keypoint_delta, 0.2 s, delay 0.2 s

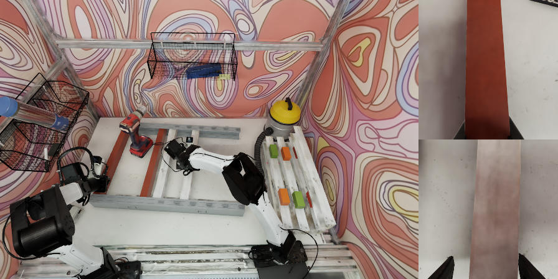R -83 831 533, 0 85 52, 100 3 -4, 62. L -462 837 444, 4 77 64, 100 0 -6, 30. Camera 872, 1 77 63, 100 -1 0

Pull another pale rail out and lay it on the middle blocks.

R502511500503505496512500494 L501505498472503499532503495
